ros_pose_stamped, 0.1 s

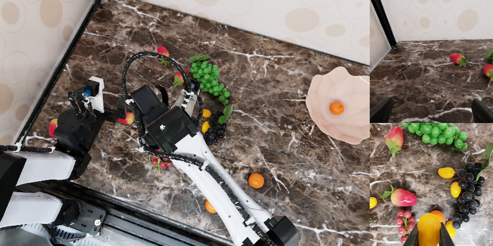R 334 80 124, 45 -4 -89, -10 -99 -1, 23. L 363 317 106, 97 7 -23, 6 -100 -7, 94. Camera 156 14 748, 27 9 -96, 33 -94 0
right_pose: {position: {x: 0.3342, y: 0.0801, z: 0.1242}, orientation: {x: 0.971, y: -0.051, z: 0.233, w: 0.010}}
right_gripper: {position: 0.0227}
left_pose: {position: {x: 0.3627, y: 0.3173, z: 0.1064}, orientation: {x: -0.784, y: -0.001, z: -0.619, w: 0.043}}
left_gripper: {position: 0.0938}

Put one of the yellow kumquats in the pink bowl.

right_pose: {position: {x: 0.3484, y: 0.0460, z: 0.1153}, orientation: {x: 0.972, y: -0.050, z: 0.231, w: 0.013}}
right_gripper: {position: 0.0189}
left_pose: {position: {x: 0.3627, y: 0.3173, z: 0.1066}, orientation: {x: -0.784, y: -0.001, z: -0.620, w: 0.043}}
